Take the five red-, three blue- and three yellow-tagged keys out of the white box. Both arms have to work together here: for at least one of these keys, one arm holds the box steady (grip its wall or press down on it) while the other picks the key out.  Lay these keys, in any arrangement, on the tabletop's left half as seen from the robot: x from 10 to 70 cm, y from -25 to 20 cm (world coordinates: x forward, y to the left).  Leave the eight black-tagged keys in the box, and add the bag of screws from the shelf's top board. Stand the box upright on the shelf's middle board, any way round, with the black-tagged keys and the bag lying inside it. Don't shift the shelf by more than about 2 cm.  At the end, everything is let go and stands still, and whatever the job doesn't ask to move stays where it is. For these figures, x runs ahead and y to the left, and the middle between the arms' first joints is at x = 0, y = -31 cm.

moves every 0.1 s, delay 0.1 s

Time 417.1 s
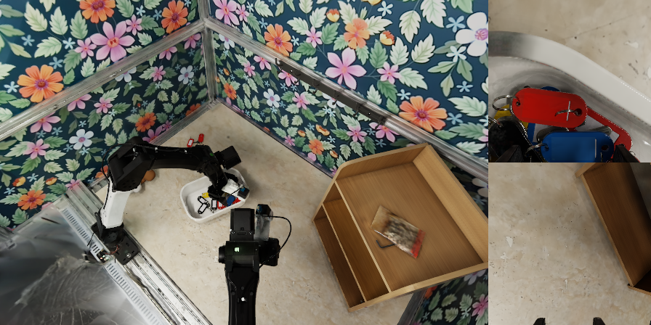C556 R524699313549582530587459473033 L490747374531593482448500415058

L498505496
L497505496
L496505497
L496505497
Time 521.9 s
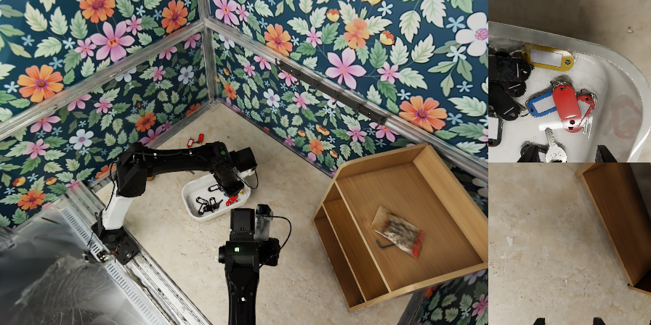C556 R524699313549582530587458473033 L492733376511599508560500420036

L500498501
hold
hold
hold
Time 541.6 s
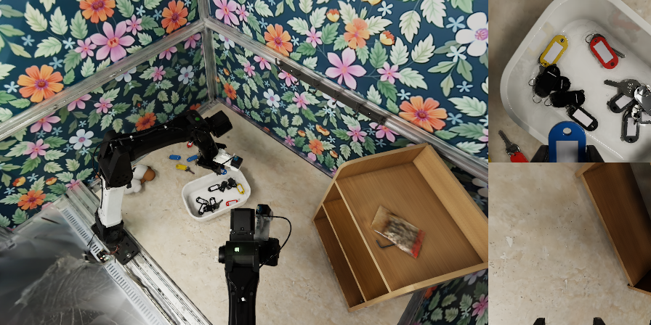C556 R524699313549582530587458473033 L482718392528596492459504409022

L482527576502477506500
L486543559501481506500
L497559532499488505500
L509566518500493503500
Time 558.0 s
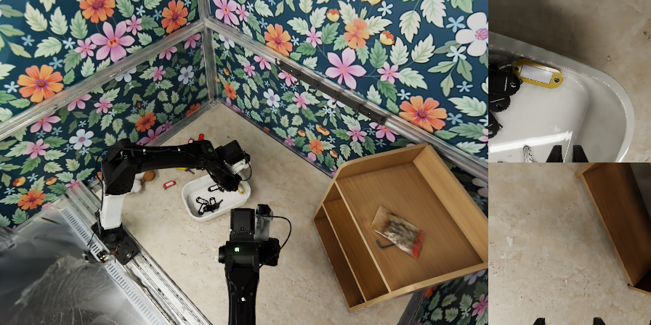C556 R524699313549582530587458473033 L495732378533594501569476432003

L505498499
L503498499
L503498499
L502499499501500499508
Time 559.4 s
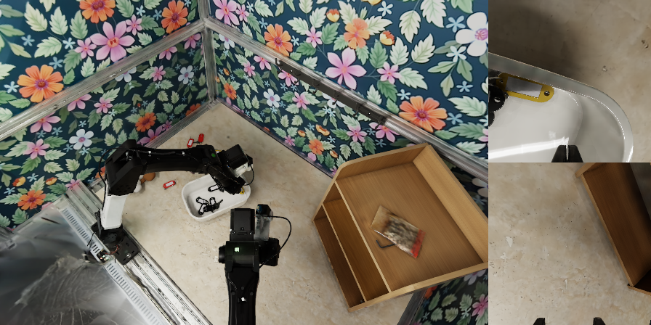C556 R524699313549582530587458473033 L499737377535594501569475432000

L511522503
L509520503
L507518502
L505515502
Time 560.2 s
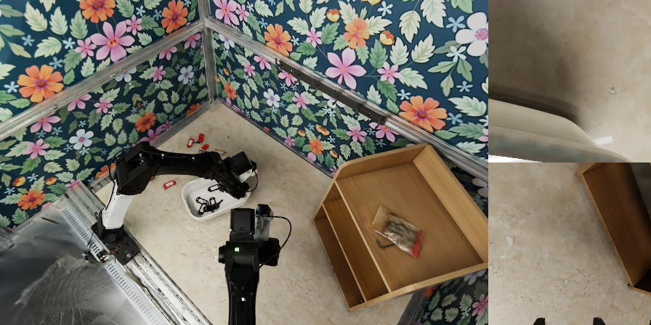C556 R524699313549582530587458473033 L503746377536593502569475432000

L502513500
L501510500
L501506501
L500506501
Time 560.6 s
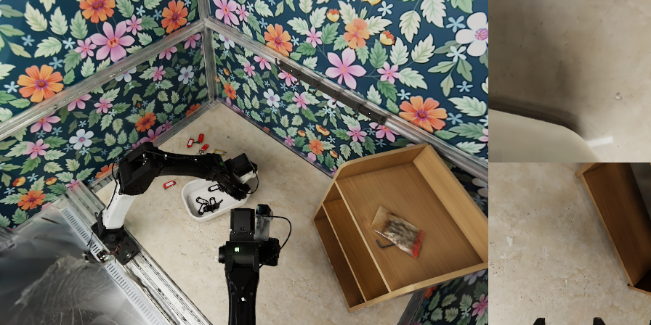C556 R524699313549582530587458473033 L503748377536593502569475432000

L500506501
L499506501
L499506501
L500504500
L500501501
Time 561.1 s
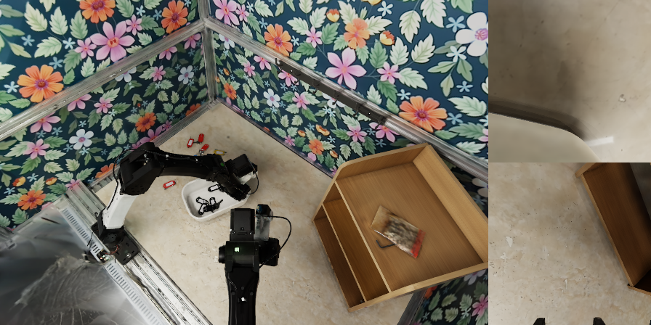C556 R524699313549582530587458473033 L503750377535594502569475432000

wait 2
L502500504
L503501507
L501501510
L498501510
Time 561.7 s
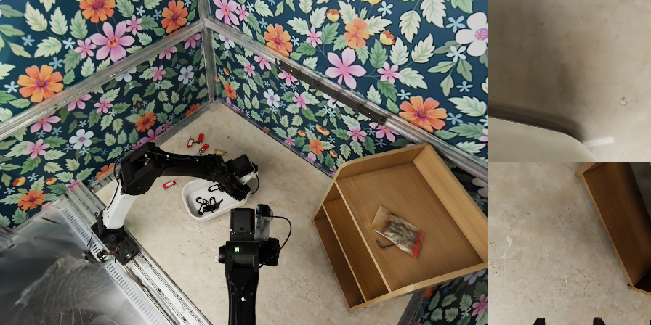C556 R524699313549582530587458473033 L504750378535594502569475432000

L493501509
L489501508
L485501506
L482501503
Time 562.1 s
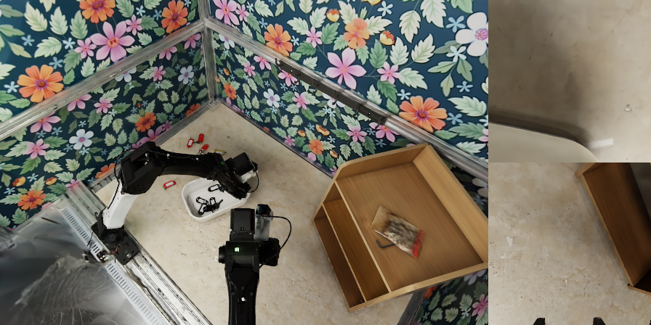C556 R524699313549582530587458473033 L504750379536593502570475433000

L477501502
L473501501500501503500
L476501501499501504500
L480501500499501504500
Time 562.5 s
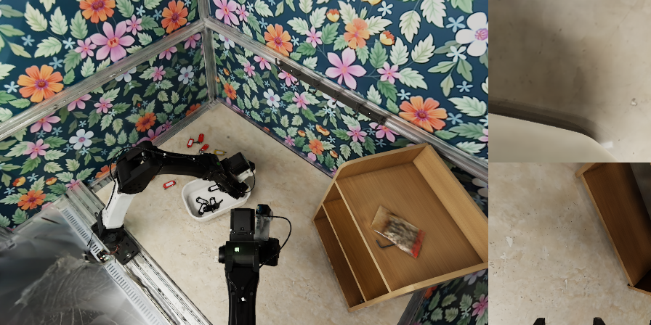C556 R524699313549582530587458473033 L501750380539592503568473432000

L484501500499501504500
L484501500499501504500
L479487499499501505500
L474473499499500505500
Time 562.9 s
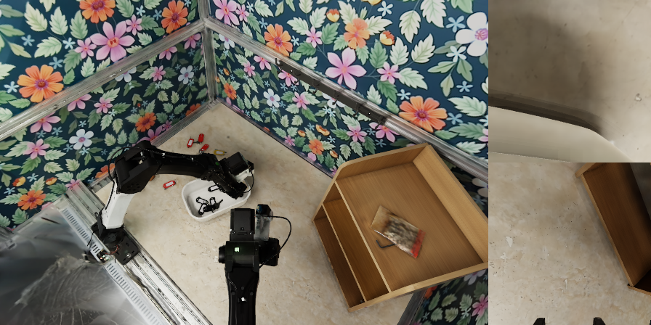C556 R524699313549582530587458473033 L500750380539592503568474432000

L473458499499500504514
L478445499501500501505
L482437495505495503511
L485435492508489507508
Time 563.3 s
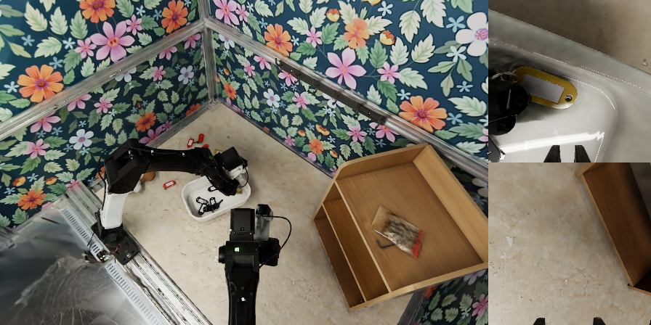C556 R524699313549582530587458473033 L492742379533595502570477433008

L489437488513482512529
L489443482515477516522
L486461487512481513512
L483480497507485510500
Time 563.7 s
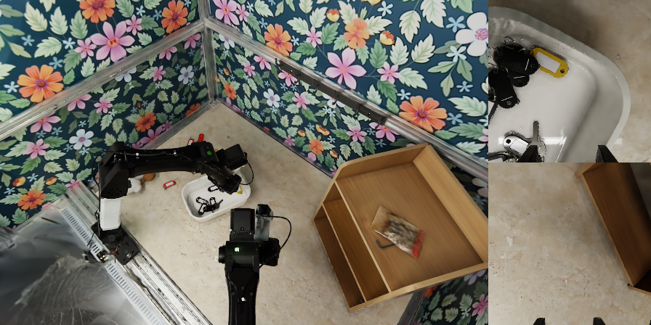C556 R524699313549582530587458473033 L493724375524596516579491440036

L481497505503490508500
L486499507502493505500
L494497505502495502500
L497497505502497501500
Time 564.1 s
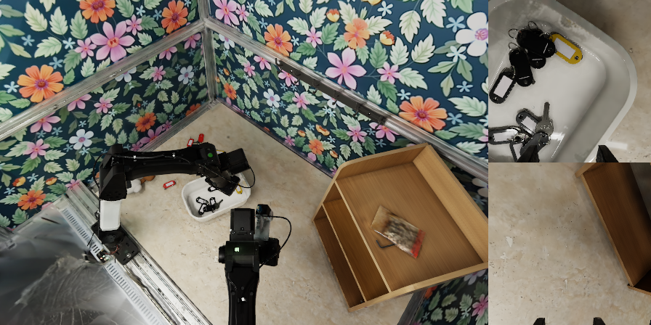C556 R524699313549582530587458473033 L489722374515596522584499446037

L499497504
L501497503
L502497501
L502498500
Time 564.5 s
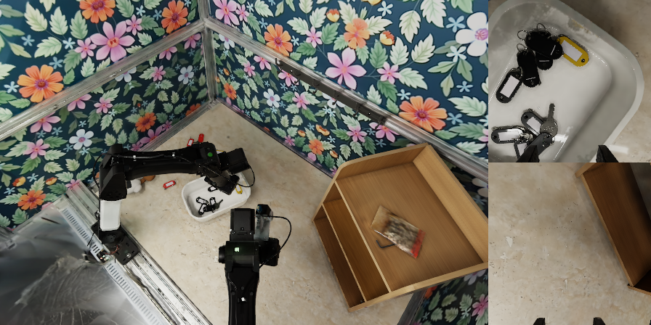C556 R524699313549582530587458473033 L488721375514596524586500448037

hold
hold
hold
L507512501495495492495
L514522503490490484495
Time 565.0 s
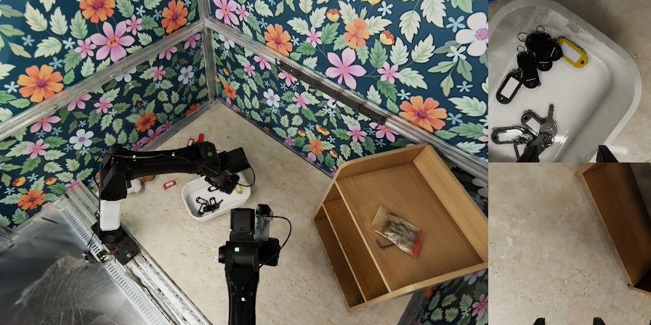C556 R524699313549582530587458473033 L489721375515596524586500449036

L519533504485485477495
L526531504483484472495
L528512501488489474495
L527495498494494479495
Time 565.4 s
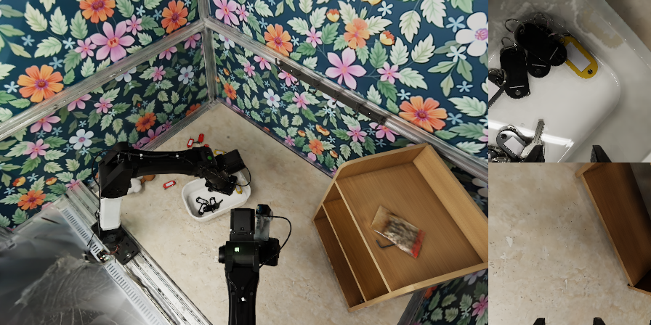C556 R524699313549582530587458473033 L489734377522596515592485464029

L522485496497498484495
L514486495498500489495
L508488494499501492495
L505489494499502494495
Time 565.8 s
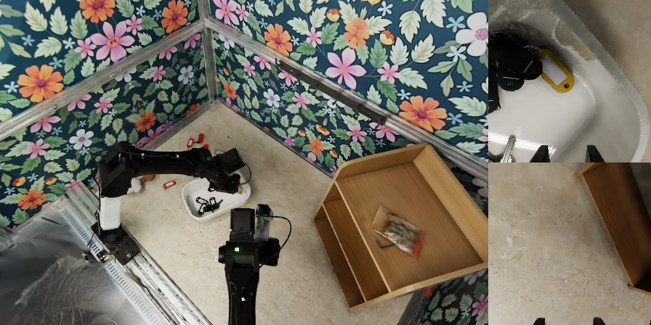C556 R524699313549582530587458473033 L494735378532594513591473469022

L504490495499502495495
L504492497500501497495
L502497498500501499495
L499501499500500500495
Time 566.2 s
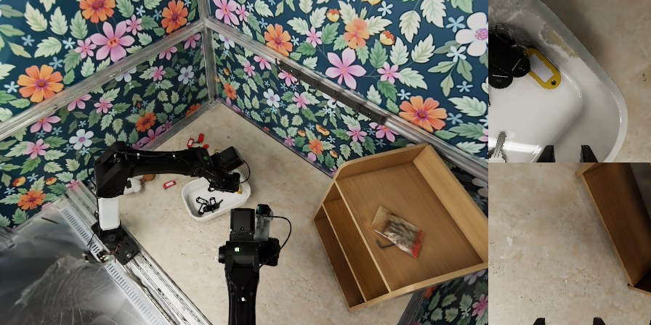C556 R524699313549582530587458473033 L495732377537592512589469468015

L499502500500500501495
L499502500500500501495
L499500500500500500495
L499500501500500500495
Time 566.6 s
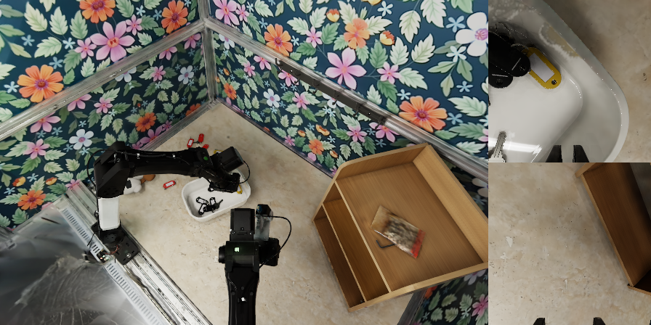C556 R524699313549582530587458473033 L495732377537592512589469468004

hold
hold
hold
L507513500
L513525501500500500508
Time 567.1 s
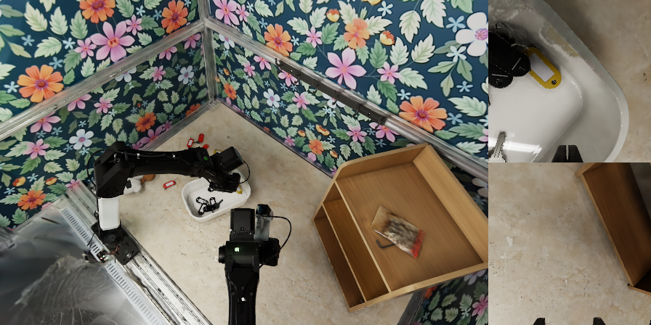C556 R524699313549582530587458473033 L495732377537592512589468468000

L514529502
L513537502
L512537501
L511533501
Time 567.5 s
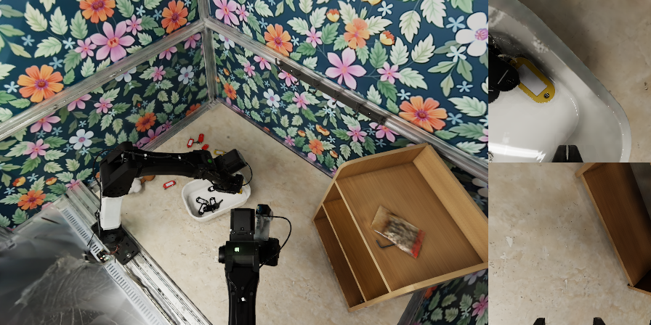C556 R524699313549582530587458473033 L498737378538592513589467468000

L510530501
L508526501
L507523501
L506522501
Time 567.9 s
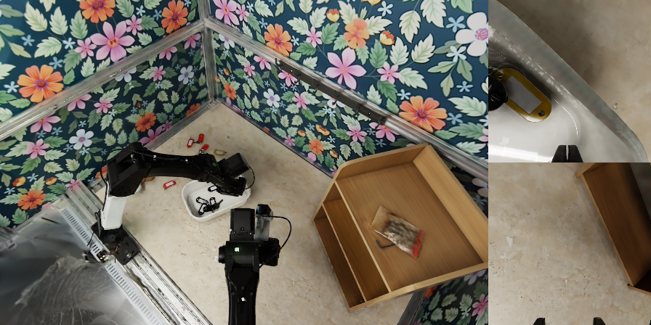C556 R524699313549582530587458473033 L501742379538592512589467469000

L505521501
L505521500
L506521500
L505520500
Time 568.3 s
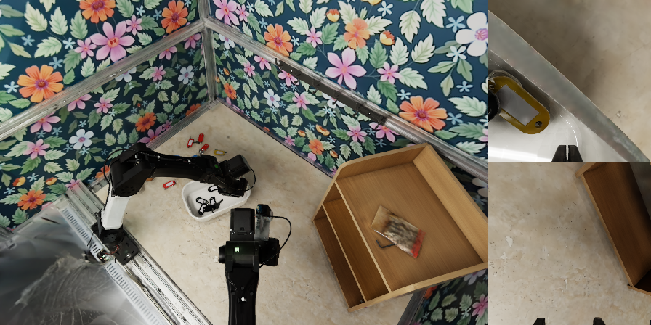C556 R524699313549582530587458473033 L502745379538591513589467468000

L504517500
L504514500
L503512500
L503512500
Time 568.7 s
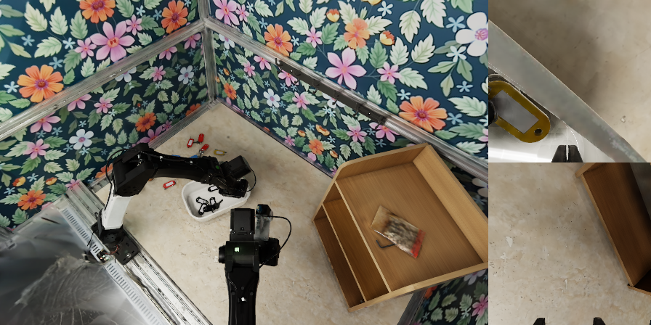C556 R524699313549582530587458473033 L502747379538592512589467469000

L503512499
L502510499
L503505500
L503499502
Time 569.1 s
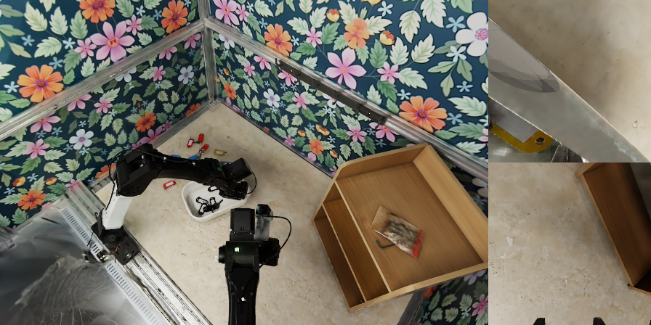C556 R524699313549582530587458473033 L502750379536592512590469468000

L502499502
hold
hold
hold
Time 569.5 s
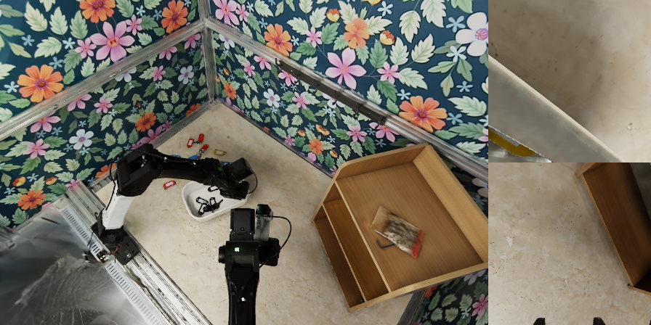C556 R524699313549582530587458473033 L503750379537592512589468468000

L499500504
L500501507
L499500510
L497501512
L491501511
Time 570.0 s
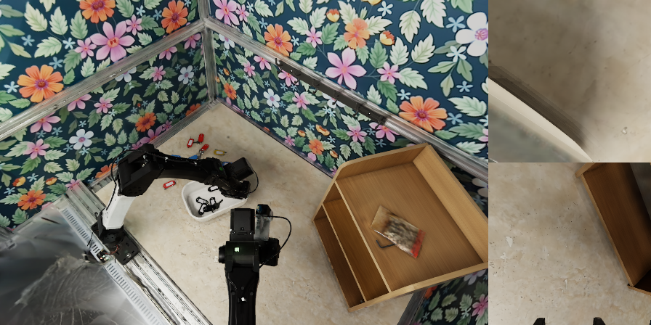C556 R524699313549582530587458473033 L504749380538592512589468468000

L486501510
L483502506
L480502501
L482500499
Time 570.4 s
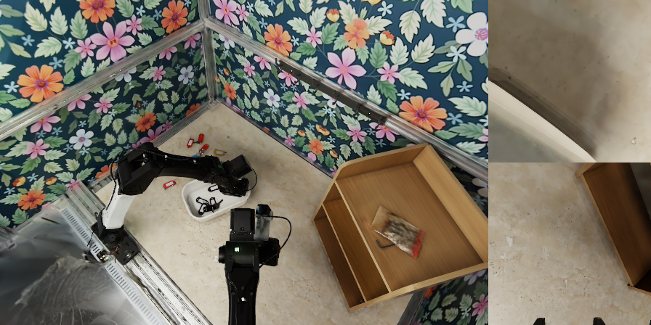C556 R524699313549582530587458473033 L503750382538592513589468469000

L483500499
L485500499499501503500
L486500499499501503500
L479482497499501503500
